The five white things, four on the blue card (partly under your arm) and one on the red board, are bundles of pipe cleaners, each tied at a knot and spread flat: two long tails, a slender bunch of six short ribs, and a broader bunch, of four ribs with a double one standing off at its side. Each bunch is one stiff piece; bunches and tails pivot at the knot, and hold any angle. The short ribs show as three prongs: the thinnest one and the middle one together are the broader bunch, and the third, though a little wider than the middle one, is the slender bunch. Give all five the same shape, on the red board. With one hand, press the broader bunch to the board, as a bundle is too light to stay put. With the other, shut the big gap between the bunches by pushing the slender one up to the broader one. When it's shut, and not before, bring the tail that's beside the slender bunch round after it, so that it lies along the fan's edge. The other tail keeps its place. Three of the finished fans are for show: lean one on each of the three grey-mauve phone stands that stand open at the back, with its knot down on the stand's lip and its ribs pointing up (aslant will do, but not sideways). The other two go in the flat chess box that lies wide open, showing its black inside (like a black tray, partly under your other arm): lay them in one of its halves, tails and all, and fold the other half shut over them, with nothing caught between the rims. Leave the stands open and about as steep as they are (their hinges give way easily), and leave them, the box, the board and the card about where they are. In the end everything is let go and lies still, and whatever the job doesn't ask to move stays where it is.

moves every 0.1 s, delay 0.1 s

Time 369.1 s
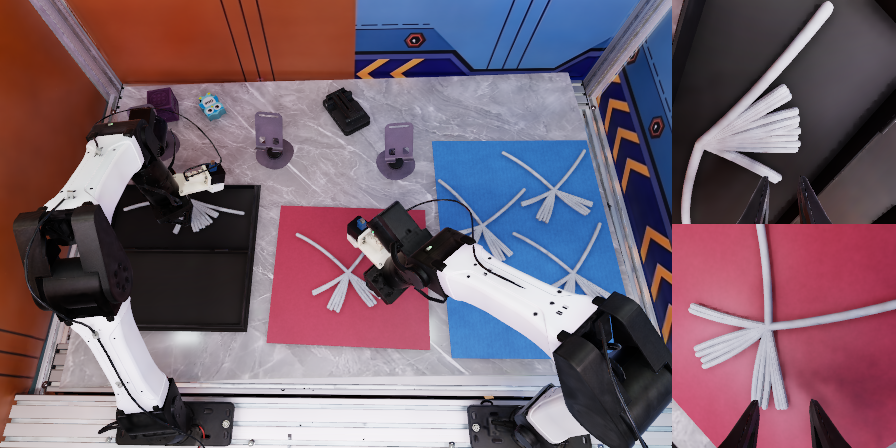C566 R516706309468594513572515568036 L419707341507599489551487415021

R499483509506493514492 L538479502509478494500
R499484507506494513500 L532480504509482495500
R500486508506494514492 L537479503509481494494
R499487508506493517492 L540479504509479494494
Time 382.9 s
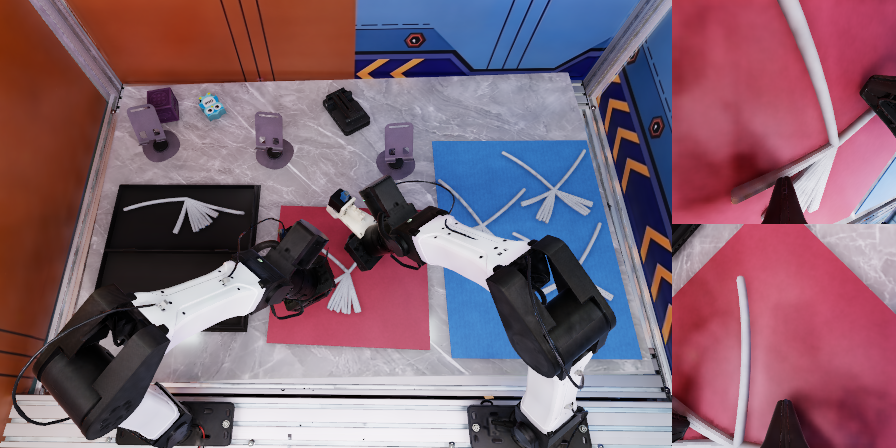C566 R502714328448584515562525574000 L492714308541590514583456534000

R498498500 L497504497
L497504497
L497504497
L497504497
R504499496 L497504497
R508499493 L497504497
R514499489 L496504497
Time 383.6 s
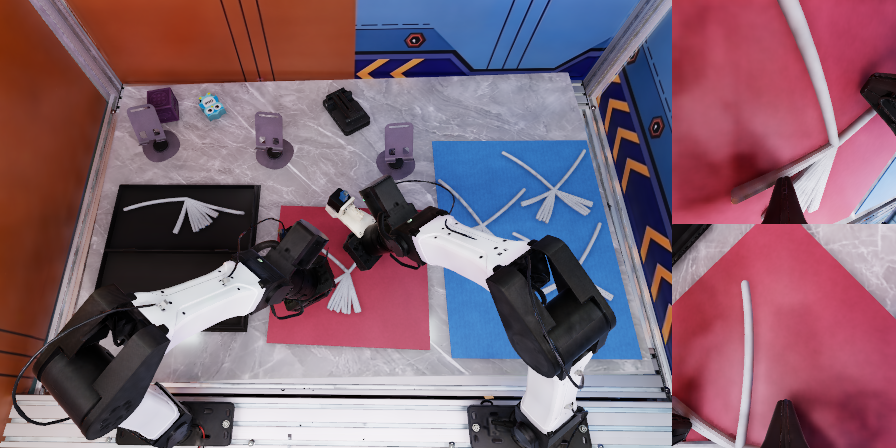C566 R501714328447583515561525575000 L492714308541590514583456534000

R519496488 L497504497
R523497485 L497504497
R523497484 L497504497
R522497484 L496504497
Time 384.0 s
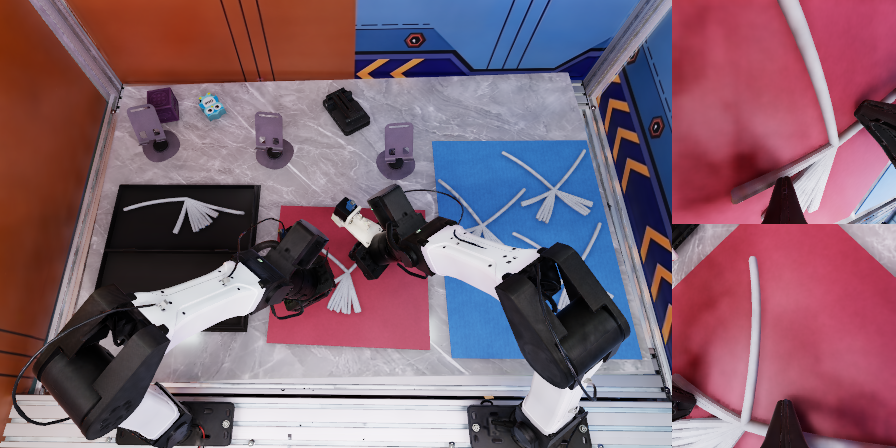C566 R505715323446583515560525576000 L492714308541590514583456534000

R521498483 L497504497
R518498481 L497504497
R517498480 L497504497
R514498479 L497504497
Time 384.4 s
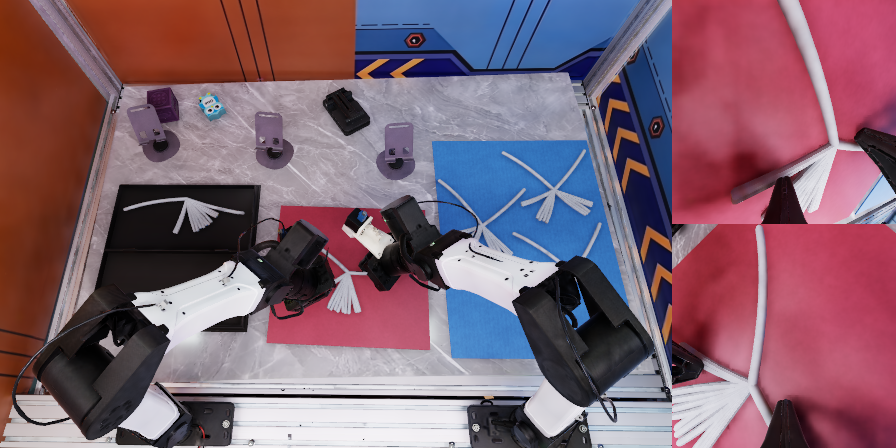C566 R509715318446583515560525576000 L492714308542590515583456534000

R513498479 L497504497
R510498479499502498500 L497504497
R506498478499503498500 L496504497
R502498477499503498500 L497504497
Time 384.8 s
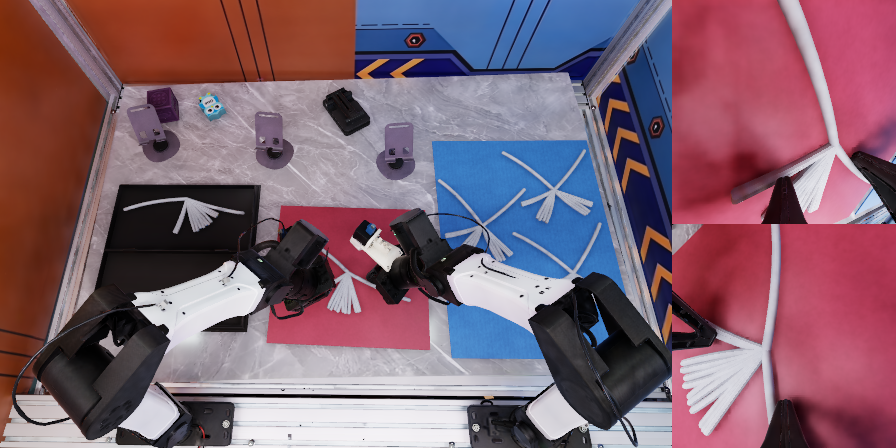C566 R512715312446583514559526576000 L492714308542590515583456534000

R500498477500503498500 L497504497
R498498479500504498500 L497504496
R496498481500504499500 L497504497
R495498484500505499500 L497504497
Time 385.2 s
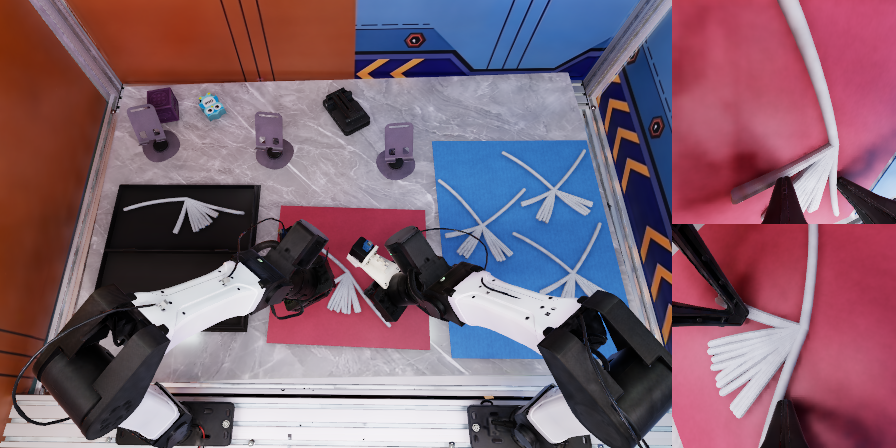C566 R511715304446583513558525577000 L492714308542590515583456534000

R495498486500505499500 L496504497
R498498492500505499500 L496504497
R500498496500504499500 L496504497
R504496502499503500500 L497504496
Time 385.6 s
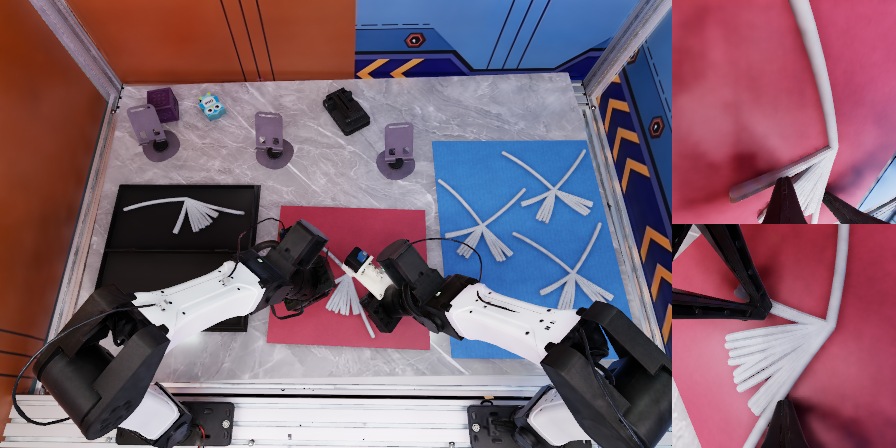C566 R509715300447583514559525577000 L492714308542590515583456534000

R507493506 L497504496
R509486510 L498498498499500500500
R510479512 L499491500501500499500
R510472511 L501483501502500497500
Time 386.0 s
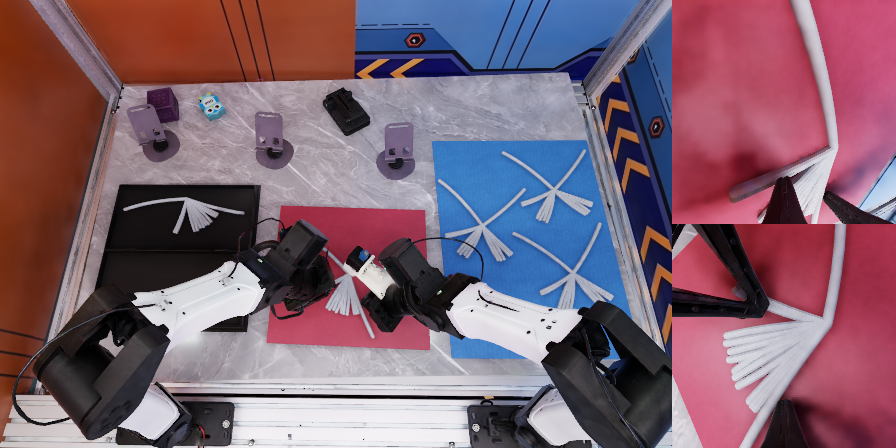C566 R510715300447584513560526576000 L492714308542590515583456534000

R508466508 L504474502504500495500
R517464508501502498500 L504468501503500498500
R527464510500503496500 L506462502501499502500
R529469510499504495500 L509461505501498503500
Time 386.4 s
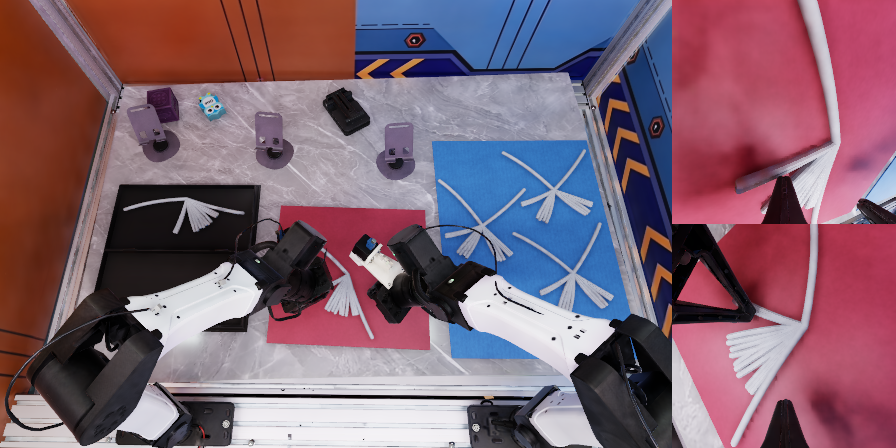C566 R514705304448584515562525574000 L490713305538592512584460536000

R535479511498505493500 L519462503501498505500
R539489511496505491500 L524469495499497508500
R544494513496506490500 L525476489497496511500
R546494516496507490514 L525483487495495513500
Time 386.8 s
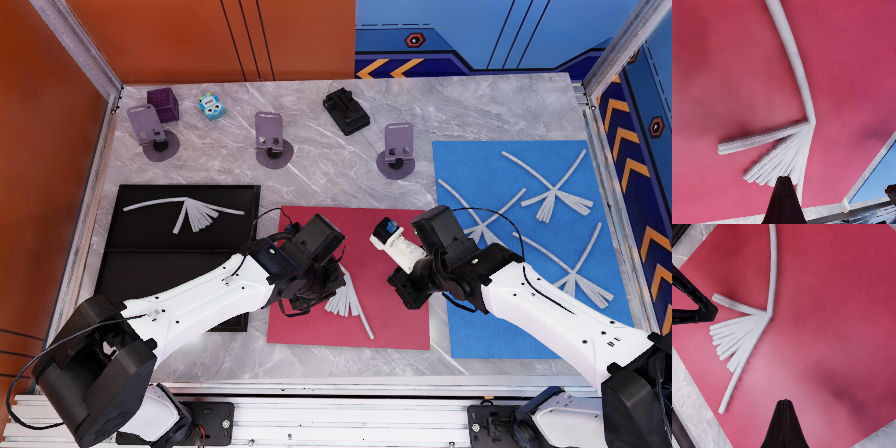C566 R523701308453587516567523570000 L495706304532594511587467536000

R546495516496507489506 L523487486494493514500
R546496516496506488500 L523487485494493514500
R547499516496506487500 L522488485495493514514
R549501515495506487507 L521489484495493515510
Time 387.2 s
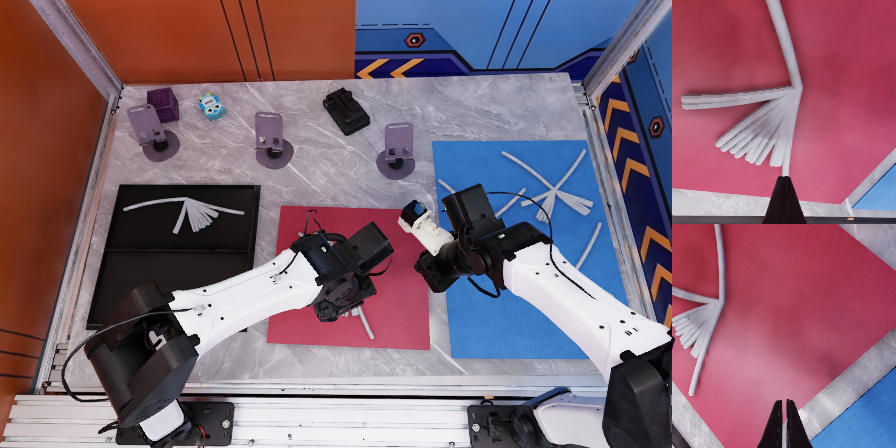C566 R536700314461591516574520564003 L504705299516599504590483540001

R549501514495506487508 L519490484495493515507
R549500515495507486513 L513495489496494511520
R548499515495506486509 L505500493498495506522
R548498514495506487505 L501502497500496503512
